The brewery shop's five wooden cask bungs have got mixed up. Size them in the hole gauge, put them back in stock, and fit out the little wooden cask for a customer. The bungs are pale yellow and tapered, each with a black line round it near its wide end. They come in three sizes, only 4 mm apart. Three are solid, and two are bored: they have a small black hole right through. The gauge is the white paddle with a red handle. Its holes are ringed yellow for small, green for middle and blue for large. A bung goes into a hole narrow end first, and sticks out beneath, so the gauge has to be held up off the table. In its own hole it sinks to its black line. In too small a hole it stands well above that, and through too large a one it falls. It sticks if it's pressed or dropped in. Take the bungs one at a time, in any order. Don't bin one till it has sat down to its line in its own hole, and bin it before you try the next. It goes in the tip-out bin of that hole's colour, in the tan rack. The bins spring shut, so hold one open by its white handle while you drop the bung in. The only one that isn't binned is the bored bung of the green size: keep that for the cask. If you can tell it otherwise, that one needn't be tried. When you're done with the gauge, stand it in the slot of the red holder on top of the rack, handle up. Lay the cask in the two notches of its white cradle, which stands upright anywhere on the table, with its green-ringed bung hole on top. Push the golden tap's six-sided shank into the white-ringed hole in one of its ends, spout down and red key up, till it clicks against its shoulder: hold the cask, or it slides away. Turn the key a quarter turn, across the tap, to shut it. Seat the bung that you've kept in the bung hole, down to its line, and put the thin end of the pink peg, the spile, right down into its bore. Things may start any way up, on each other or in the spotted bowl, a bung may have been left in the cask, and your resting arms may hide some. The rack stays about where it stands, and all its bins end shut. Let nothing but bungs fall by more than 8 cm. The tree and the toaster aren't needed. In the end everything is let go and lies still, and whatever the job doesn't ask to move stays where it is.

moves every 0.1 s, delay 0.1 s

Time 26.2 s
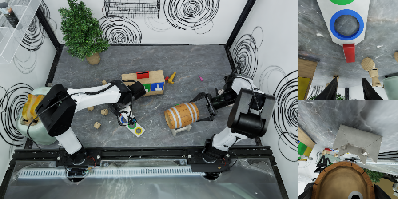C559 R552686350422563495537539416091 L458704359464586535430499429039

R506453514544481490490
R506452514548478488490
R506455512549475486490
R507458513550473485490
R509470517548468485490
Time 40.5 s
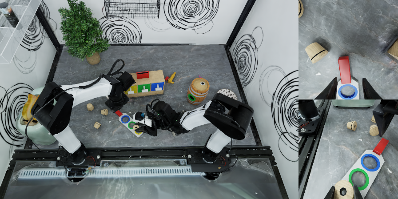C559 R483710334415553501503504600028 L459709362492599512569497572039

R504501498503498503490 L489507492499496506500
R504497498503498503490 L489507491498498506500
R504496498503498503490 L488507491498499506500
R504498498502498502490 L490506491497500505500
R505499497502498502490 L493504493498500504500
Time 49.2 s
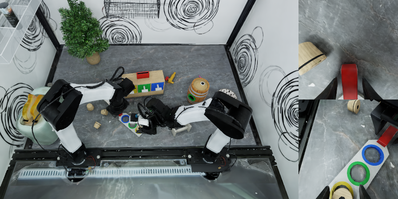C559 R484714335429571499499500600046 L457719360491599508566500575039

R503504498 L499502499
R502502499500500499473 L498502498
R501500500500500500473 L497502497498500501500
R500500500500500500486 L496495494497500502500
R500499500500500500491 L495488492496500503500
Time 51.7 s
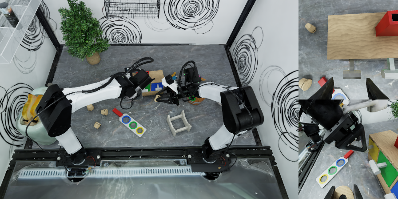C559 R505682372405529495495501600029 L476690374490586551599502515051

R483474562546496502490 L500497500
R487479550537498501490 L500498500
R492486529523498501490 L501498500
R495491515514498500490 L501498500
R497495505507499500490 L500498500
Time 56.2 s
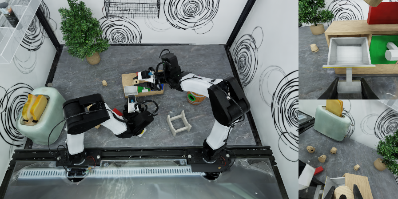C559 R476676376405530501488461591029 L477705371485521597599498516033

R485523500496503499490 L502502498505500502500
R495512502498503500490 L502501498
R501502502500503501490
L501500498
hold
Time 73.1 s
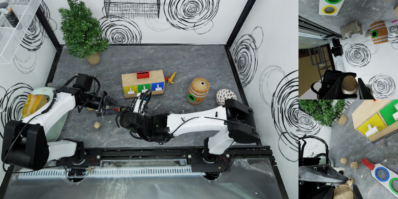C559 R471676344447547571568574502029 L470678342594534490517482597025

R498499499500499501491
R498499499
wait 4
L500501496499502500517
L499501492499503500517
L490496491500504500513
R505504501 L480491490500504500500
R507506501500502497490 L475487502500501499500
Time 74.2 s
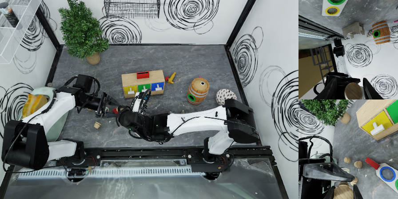C559 R469674343444545569565576503029 L468678340593535488520482596041

R507506501500502496490 L473486511500499499500
R507506502500502497490 L483490506
R506505502500502497490 L492492499
R505504502500502498490 L498494493
R504503501 L499495496
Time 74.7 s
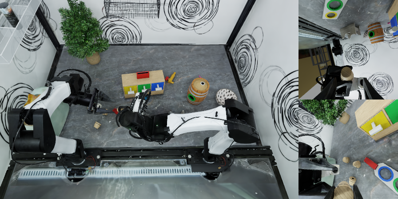C559 R470675343445546570567575503029 L461675343593534489518481596041

R503502501 L499496498
R502501501 L499496500
L499497500
hold
hold
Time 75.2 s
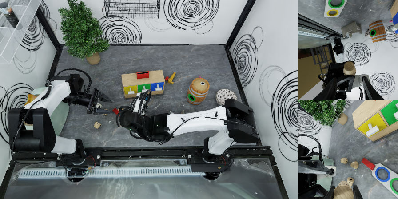C559 R470676344446547570567574502029 L461674343593534488519481596041

hold
hold
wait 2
R506519497496500489490 L496518504499506515500
R513538493492500478490 L491535507499513529500
R521554490487501466490 L487550523503519546500
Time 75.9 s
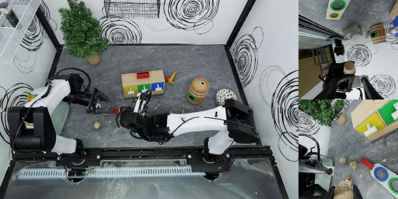C559 R473682343454555569576565498029 L460679346586547482528485595041

R525560486484502459490 L484559533507522556500
R531554484483504457490 L483563544516519560500
R538549482482505456490 L480566550523515560500
R536540482484506461490 L480562540528511555500
R532532483486506466490 L482556533531508549500
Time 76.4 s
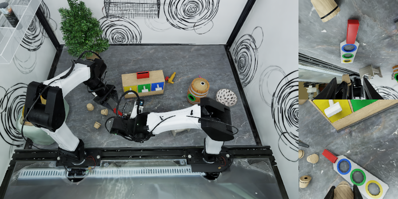C559 R480700340488579560596525487029 L458699357536590475558499581041

R527527486489505473490 L486543522528506537500
R523525488492504479490 L489534513522504528500
R518520490494502486490 L491520512516501518500
R511517492496501491490 L493511512511499511500
R506509493497500495490 L495507510508498506500
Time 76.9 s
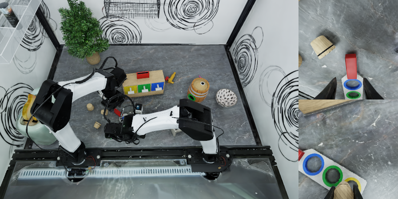C559 R486710338509583554598502481029 L456709360504600495566501575041

R505506494497500496490 L496506506505498504500
R505505494497500497490 L497506503503498503500
R505505494497500497490 L497506501503499503500
R505505494497500497490 L498505500502499502500
R505505494497500497490 L500503500
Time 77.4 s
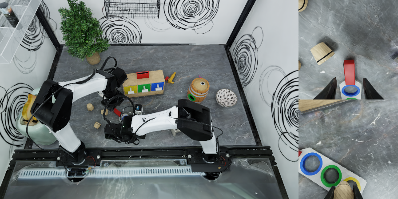C559 R486710338509584554598501481029 L455711361500600498565501576041

R505504495498500497490
R505504497498500497490
R504503498499500497490
R503501499
hold
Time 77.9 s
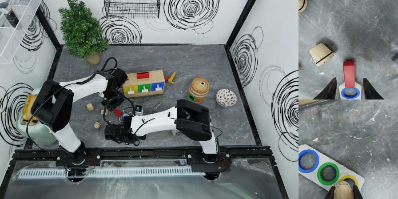C559 R487712336512585552598498481029 L455711362500600500564500577041

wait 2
R498499501
R498499501
R498499501
R498499501
R498499501
R498499501
hold
R501501499
R503503497
R503503497 L501500500
R504502498 L501500501500499499500
R502501499 L506503497
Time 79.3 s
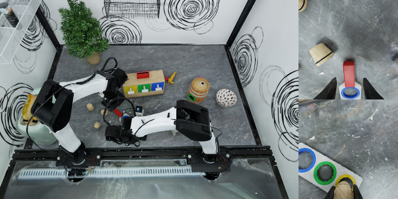C559 R487712336512585552598497482029 L455711361500600500564500577041

L510506493500498498500
R502503500 L510508495
R502505500 L507509499501498497500
R501506500 L505512504501498497500
R500505500 L504517503501498498500
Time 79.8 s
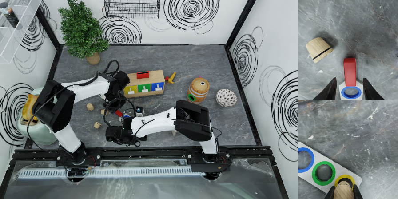C559 R488713336512585552598498482029 L457713359500600499564500577041

R500506500 L503518503
R501507500 L503517502
R503508500 L503512502501499498500
R504509500 L503509502
R504508500 L503506503
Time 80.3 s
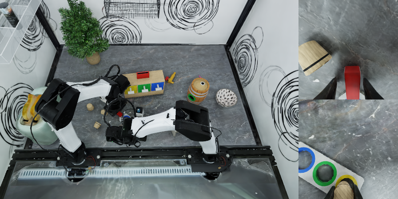C559 R487714336511585552598499482029 L456719359500600498564501577041

R502506500 L503504502
R502505500501500499519 L503502502
R502504500501500499519 L503502502
R502504500501500499513 L503502502
R502503500 L503502502
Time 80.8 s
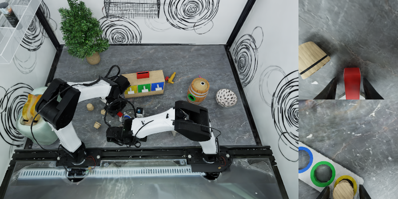C559 R487715335511585552598499482047 L457719359500600499564501577041

R502503501 L503502502
R502502501 L503502502
L503502502
L502502501
R501499501 L502502501499499499460
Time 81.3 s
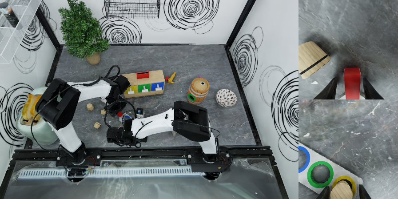C559 R488716335512585552598498481047 L457719359500600499563501577041

R502499500501500499500 L501502501499499500460
R504494499500501498500 L502502502500500499478
R506488497500501497500 L502502502500500499478
R506477495500501497500 L501502502500500500478
R504466493500500497500 L501502501
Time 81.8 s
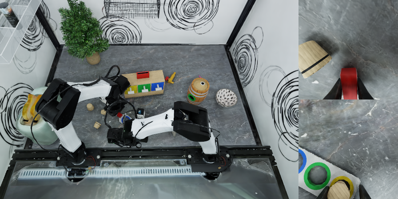C559 R490715334515584552598494481047 L456719358500600498563501578023

R495457493500500502500 L500499500
R490452494500500505500 L500496499499500500490
R492461496500500505500 L500492499
R496472498500500504500 L500488500
R501483499 L500484500
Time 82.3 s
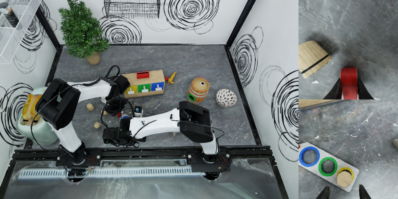C559 R487705333513584553598496482047 L457719358500600498563501578023

R502486500 L500479500
R500486500 L500475501
R500486500 L500471502
R499487500 L500471503
R498490500 L500471503502500499490
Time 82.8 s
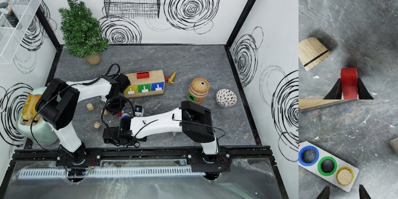C559 R488703333513584553598497482047 L457716359501600497563502578023

R497495500 L499476501
L498480500
L498482500
L498483500
L499483501
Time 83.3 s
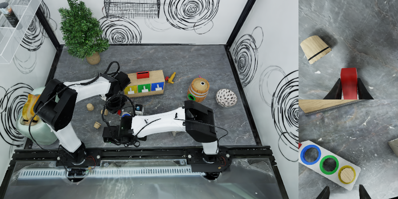C559 R487702333512584553598498482047 L458714359501600497563501578023

L499483501
L499486501
L498491500
L498497499
hold
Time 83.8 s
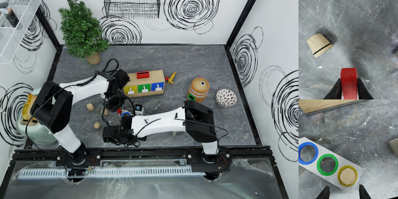C559 R487701333511584553598498482047 L458710359502600499563500578023

hold
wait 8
L501505503
L502509505502500500490
R498502499499501501500 L502513504
R496503498499501502500 L501517502
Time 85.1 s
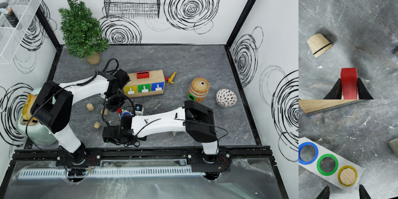C559 R487701332511584553598499481047 L459711361503600501563497578023

R501515500497504502500 L498521499
R507527502495507502500 L496523497
R507525502495506501500 L495522496
R505520502497504500500 L495520496
R501518504 L495518496498500502490
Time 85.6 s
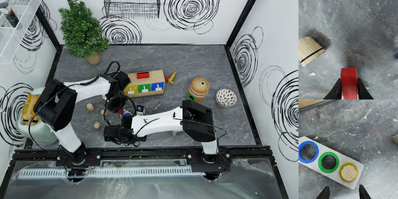C559 R487707333511586549597501476047 L459716361503600501563497578023

R502523506499500501500 L495517495498500502490
R506527507 L495514495498500502490
R509527508499500498500 L495512494
R508521506 L495510494
R507517504499499497500 L495509494498500502490
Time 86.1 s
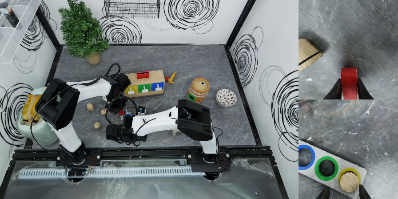C559 R488714336511587549597503474047 L459718361504600501563497578023

R507512502499499497500 L495509494498500503490
R506509501499498497500 L494509494498500503490
R507507500499498497500 L495508494498500502518
R507507500499498496500 L496504496499500502518
R508506500499499496500 L497502498499500501516
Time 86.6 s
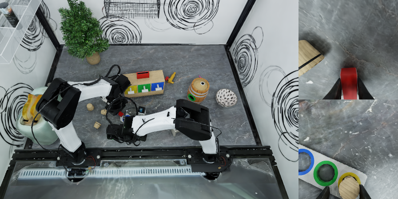C559 R487715336510587549597503474047 L459719361503600501563498578039

R508506500499499496500 L495503495
R508505500499499497500 L495503495
R506504499 L496503494
R502502499 L496503495
L496503495
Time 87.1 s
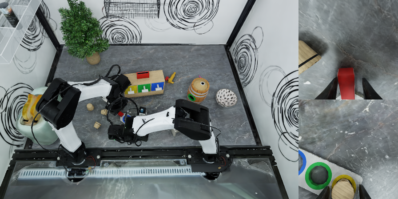C559 R490716336513587548597499475047 L459719361503600501563497578039

R499500500500500500473 L494503493497500502500
R499499500500500500473 L494502492497500503500
R499499500500500500486 L492495490496500504500
R499499500500500500492 L491488488495500504500
R500499500500500500492 L491475491496501504500
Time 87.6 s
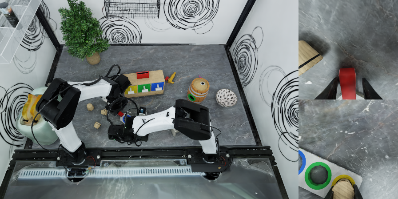C559 R490716336513587548597499475029 L456719357499600495563504577039

R501499500500500499491 L498461502501502501500
R503493499499499498490 L506451518510509501513
R505487498499498496490 L512445530517516501513
R505477489495491493490 L523447542527529506506
R504468482491484491490 L532450549533540510500
